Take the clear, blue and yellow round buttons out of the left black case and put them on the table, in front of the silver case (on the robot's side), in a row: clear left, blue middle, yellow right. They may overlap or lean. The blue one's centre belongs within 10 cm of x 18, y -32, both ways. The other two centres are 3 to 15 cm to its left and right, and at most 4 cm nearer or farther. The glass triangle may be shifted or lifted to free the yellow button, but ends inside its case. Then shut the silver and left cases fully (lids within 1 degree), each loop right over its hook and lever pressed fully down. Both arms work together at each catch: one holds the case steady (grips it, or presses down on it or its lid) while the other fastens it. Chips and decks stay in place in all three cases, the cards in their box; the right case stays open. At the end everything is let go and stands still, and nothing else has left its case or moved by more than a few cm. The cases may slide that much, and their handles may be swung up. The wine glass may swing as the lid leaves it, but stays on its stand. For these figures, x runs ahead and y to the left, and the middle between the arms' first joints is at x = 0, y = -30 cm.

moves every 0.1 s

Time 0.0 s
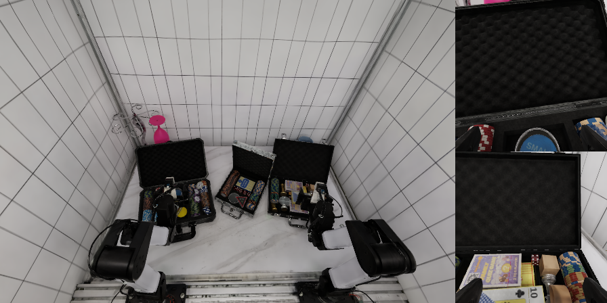C547 R603696371522521595598494479093 L444696372486525596599507512093

L500500500495499499475
L501501500489499498475
L501499500483498496487
L502498500479497495500
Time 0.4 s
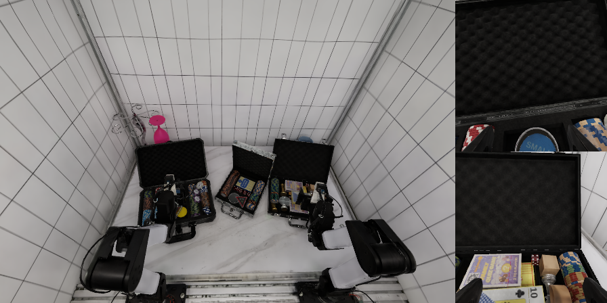C547 R603696371522521595598494479093 L444694373486533593599506513068

L502507497473497494500
L501517492469497494500
L501522488466497494500
L501520486466497494500
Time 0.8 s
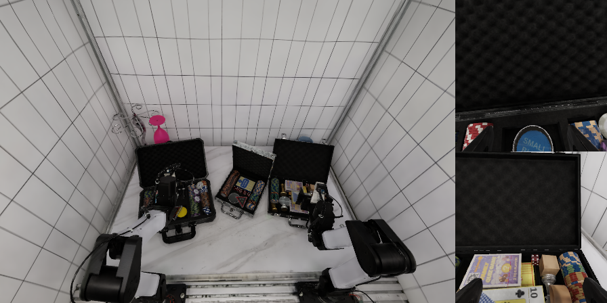C547 R603696371522521595598494479093 L445693375486554583599504514068

L501518486467497494500
L501520485466496494500
L501522482465496494500
L500520481465496494500
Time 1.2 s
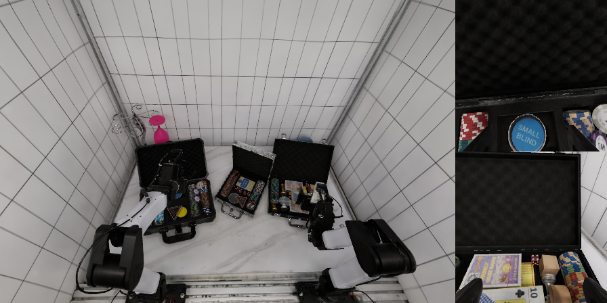C547 R603696371522521595598494479093 L446693376489575565599502515068

L500516481466496494500
L499515481467496494500
L499514479467496494500
L499513478467495494500
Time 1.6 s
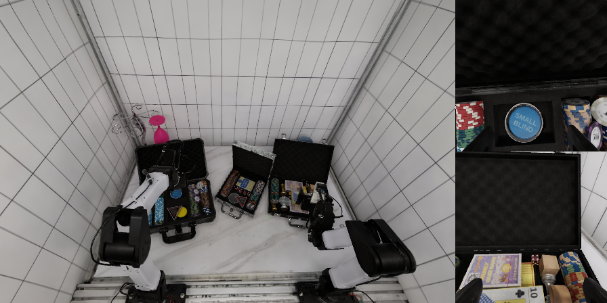C547 R603696371522521595598494479093 L447695376492590543599501516068

L499511477466495494500
L499509477466495494500
L499508476467495494500
L499507474467495494500
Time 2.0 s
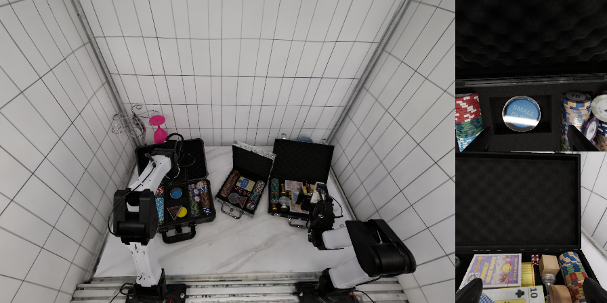C547 R603696371522521595598494479093 L447696377496598521598500519068

L499506473474496496500
L499504474481497497500
L499503474487498498500
L498501482491498499500
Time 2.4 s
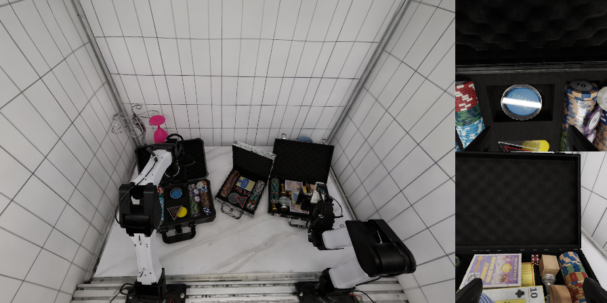C547 R603696371522521595598494479093 L448697374499600505598500520068

L497500487493498499500
L497500489494498500500
L497500491495498500500
L498501495497498500500
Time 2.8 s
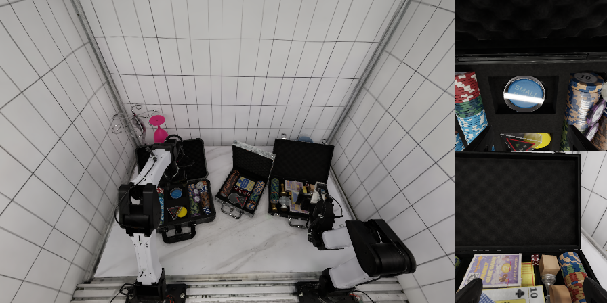C547 R603696371522521595598494479093 L447696371499600501598500522068

L499502497
L500502499
hold
hold
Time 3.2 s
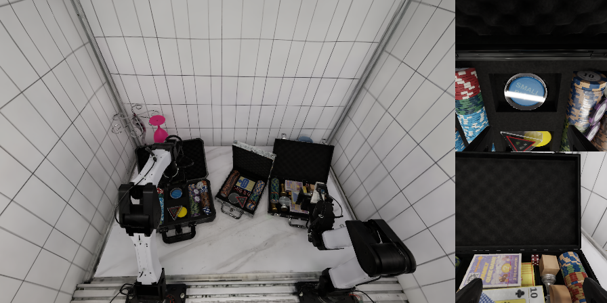C547 R603696371522521595598494479093 L447697370499600500597501523068

hold
L500504501
L499507502
L498509502
L498512503
L497513502
L498513503
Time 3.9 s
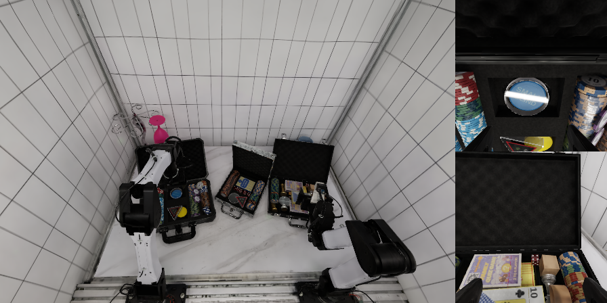C547 R603696371522521595598494479093 L446699371499600499597501523068

L498513503
L498513504
L498512503
L498512503
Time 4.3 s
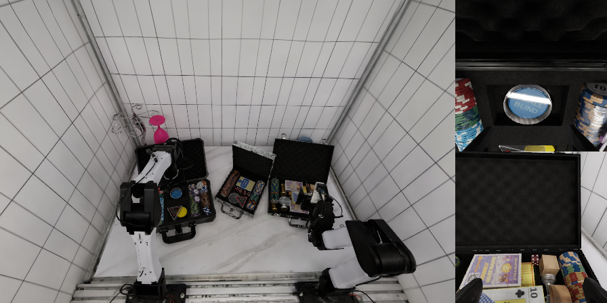C547 R603696371522521595598494479093 L446702371499600499597501524068

L498512502
L498513502
L498513502
L499513502
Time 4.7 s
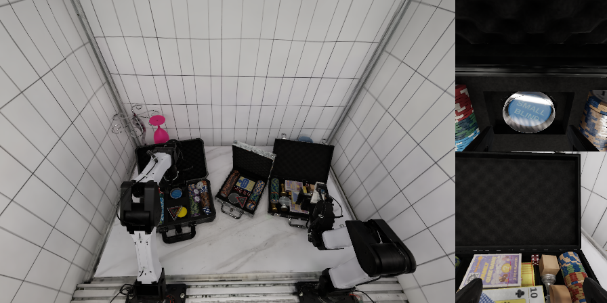C547 R603696371522521595598494479093 L445705372500600499597501524068

L499513502
L499513501
L499513501
L499513501
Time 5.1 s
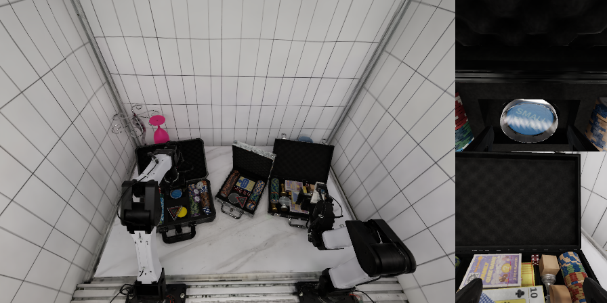C547 R603696371522521595598494479093 L445707372500600499597501524068

L499513502
L499513502
L499512502
L499512501
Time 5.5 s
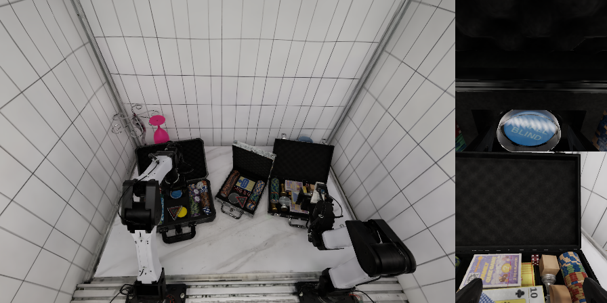C547 R603696371522521595598494479093 L445710372500600499597501524068

L499512501
L499513500
L499513501
L499513501
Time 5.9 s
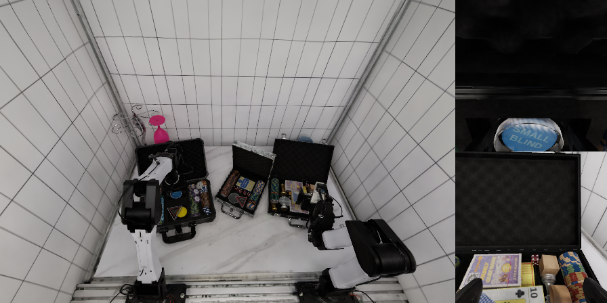C547 R603696371522521595598494479093 L445712372500600499597500524068

L500500500500500500500
L500500500
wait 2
L500500502501500500478
L500500502501500500478
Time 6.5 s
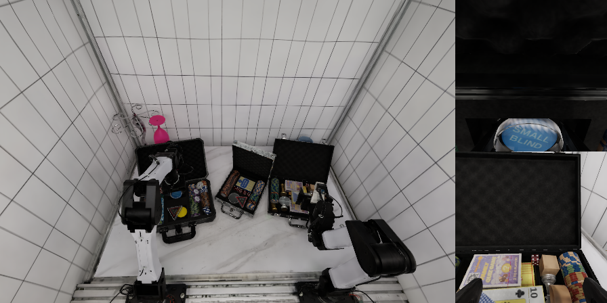C547 R603696371522521595598494479093 L445712372500600499597500525056

L500500501501500500489
L500500501501500500493
L500500501501500500493
L500500501501500500493
L500500501
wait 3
L500488500
L500476500
L507468495
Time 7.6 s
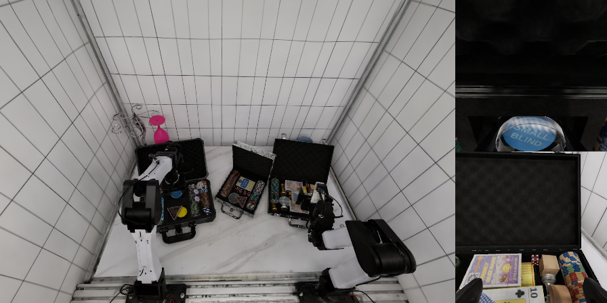C547 R603696371522521595598494479093 L445710373500600500597500525054

L514462487
L524466475
L532468468
L536474463
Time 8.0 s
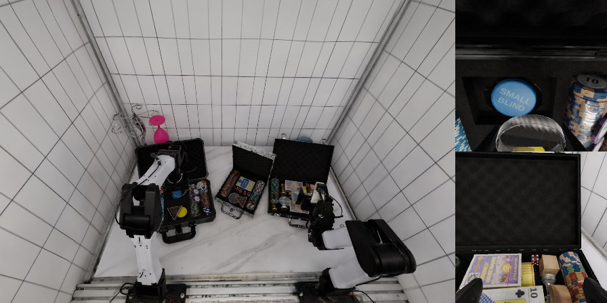C547 R603696371522521595598494479093 L452703368500600501597499524054

L524482471
L521487474499506500490
L521489474499512500490
L525490471500519501490
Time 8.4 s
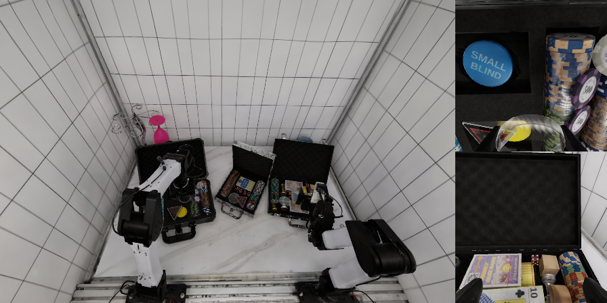C547 R603696371522521595598494479093 L460702360500600499598500519054

L529488471501525500490
L528489473502527500490
L526491475502528500490
L526492475502529500490
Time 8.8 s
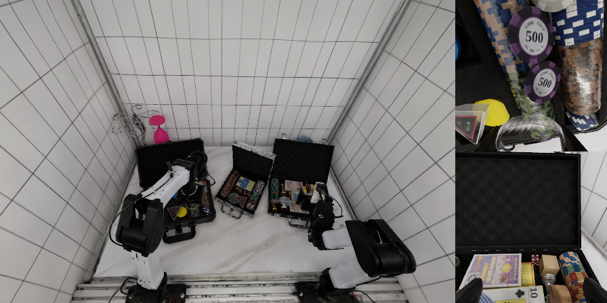C547 R603696371522521595598494479093 L469701351500600498600500494054

L527492475502529500490
L527492475502529499490
L526492476502529499490
L526493476502529499490
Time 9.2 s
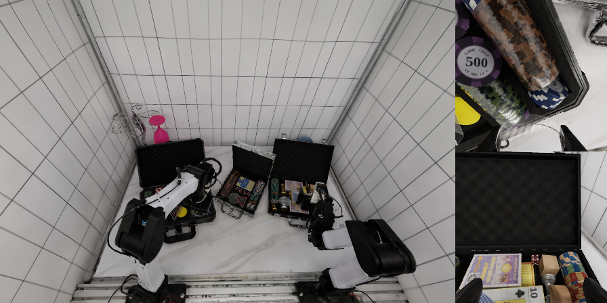C547 R603696371522521595598494479093 L478701344500600498594499467054

L526493475502529499490
L526493474502529499490
L526492474502529499490
L525493475502528499490
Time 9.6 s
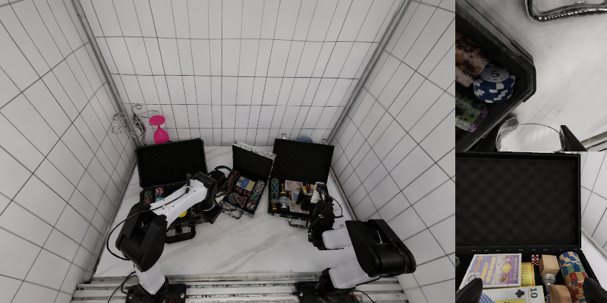C547 R603696371522521595598494479093 L487702336500600498581499442054

L525495476502528499490
L525500474502526499490
L527504473502525499490
L527510473502517499490
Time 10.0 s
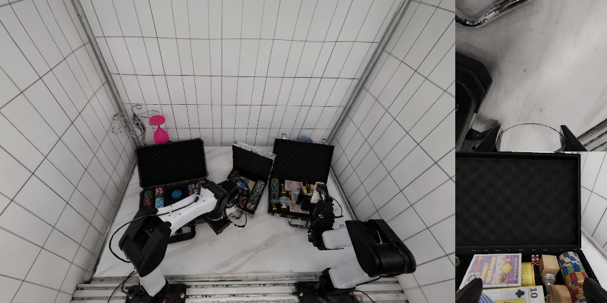C547 R603696371522521595598494479093 L495704328499600498564499423054

L527515476502510498490
L526519478502505499490
L519515486
L516517489
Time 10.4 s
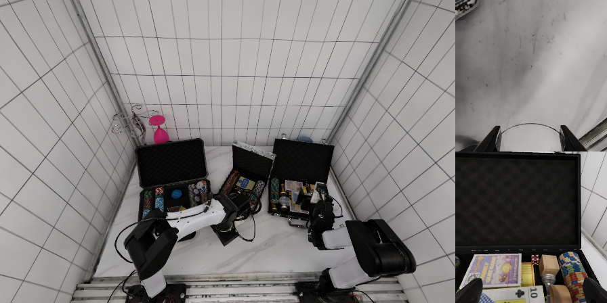C547 R603696371522521595598494479093 L503709321500600499558499418054

L512519491
L511520491
L510516491
L507514495
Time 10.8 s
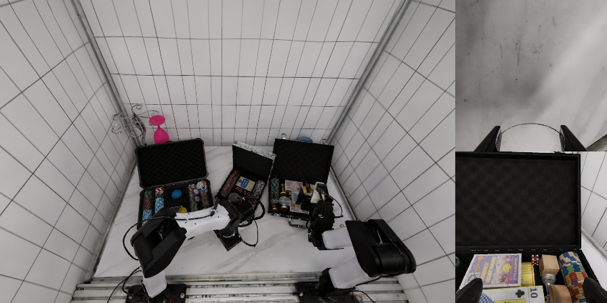C547 R603696371522521595598494479093 L506715319500600499558499419054

L504512498
L501511498
L501511498
L500510498
